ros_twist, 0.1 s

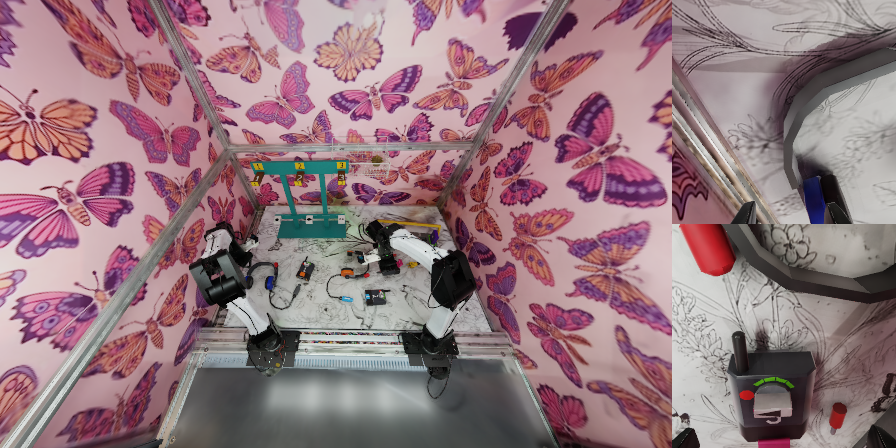R 308 -157 84, 8 -12 -99, 98 16 6, 85. L 293 483 80, 0 1 -100, -38 -93 0, 35. Camera -107 35 872, 63 3 -78, 2 -100 -2

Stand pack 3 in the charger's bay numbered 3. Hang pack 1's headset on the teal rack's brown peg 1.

right_twist: {linear: {x: 0.002, y: 0.002, z: 0.004}, angular: {x: 0.02, y: -0.01, z: 0.02}}
right_gripper: {position: 0.086}
left_twist: {linear: {x: 0.000, y: 0.000, z: 0.000}, angular: {x: 0.00, y: 0.00, z: 0.00}}
left_gripper: {position: 0.036}
